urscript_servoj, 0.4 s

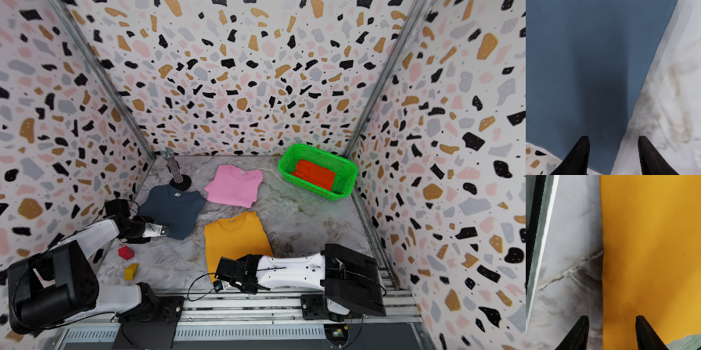R joints 76 96 52 -34 17 -37, 119 -10 36, 34 13 -93, 86 36 36, 40. L joints 25 84 40 -26 9 116, 275 399 38, 38 -2 -93, -92 5 -38, 45. Camera -56 -59 798, 64 -2 -77, -1 -100 1
servoj([1.3327, 1.6704, 0.9020, -0.5881, 0.2955, -0.6495]) # right
rq_move(146) # right
servoj([0.4310, 1.4629, 0.6896, -0.4570, 0.1605, 2.0296]) # left
rq_move(132) # left

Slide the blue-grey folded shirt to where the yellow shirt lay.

servoj([1.3274, 1.7165, 0.8544, -0.5053, 0.2875, -0.6562]) # right
rq_move(144) # right
servoj([0.4335, 1.5026, 0.6344, -0.3644, 0.1601, 2.0307]) # left
rq_move(134) # left
